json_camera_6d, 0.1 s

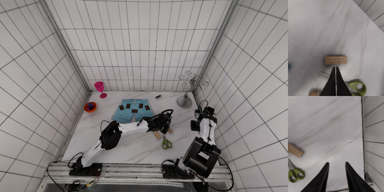R 379 235 820, 11 42 90, 99 7 -15, 38. L 177 252 883, 57 30 77, 69 35 -64, 0. Camera 880, -1 -67 -74
{"right": {"position": [0.379, 0.235, 0.820], "rotation": [0.125, -0.903, 0.411, 0.986, 0.067, -0.151], "gripper": 0.038}, "left": {"position": [0.177, 0.252, 0.883], "rotation": [0.458, -0.889, 0.005, 0.686, 0.350, -0.638], "gripper": 0.000}}

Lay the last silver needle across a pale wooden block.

{"right": {"position": [0.379, 0.235, 0.820], "rotation": [0.125, -0.903, 0.411, 0.986, 0.067, -0.152], "gripper": 0.039}, "left": {"position": [0.179, 0.255, 0.894], "rotation": [0.463, -0.886, -0.040, 0.681, 0.384, -0.623], "gripper": 0.000}}
